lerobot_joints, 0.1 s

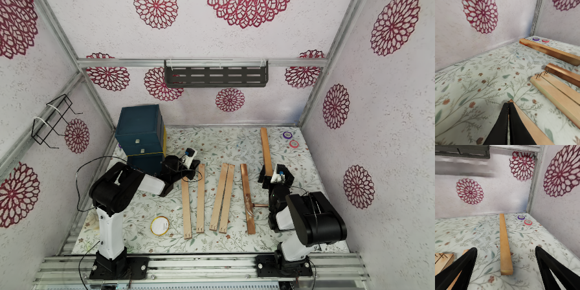R joints 5 92 8 79 16 1, 350 -316 143, 98 -18 -7, -18 -98 1, 93. L joints -26 119 50 47 14 6, 438 35 72, 70 -63 -35, -67 -74 -1, 0. Camera -111 -55 872, 64 -1 -77, -1 -100 0
{"right_j1.pos": 5.2, "right_j2.pos": 91.7, "right_j3.pos": 7.5, "right_j4.pos": 79.2, "right_j5.pos": 16.0, "right_j6.pos": 1.5, "right_grip.pos": 100, "left_j1.pos": -26.5, "left_j2.pos": 118.6, "left_j3.pos": 50.1, "left_j4.pos": 46.8, "left_j5.pos": 13.8, "left_j6.pos": 5.9, "left_grip.pos": 0}

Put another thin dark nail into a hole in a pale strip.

{"right_j1.pos": 5.2, "right_j2.pos": 91.7, "right_j3.pos": 7.5, "right_j4.pos": 79.2, "right_j5.pos": 16.0, "right_j6.pos": 1.5, "right_grip.pos": 100, "left_j1.pos": -26.5, "left_j2.pos": 120.5, "left_j3.pos": 50.1, "left_j4.pos": 45.7, "left_j5.pos": 13.1, "left_j6.pos": 5.7, "left_grip.pos": 0}
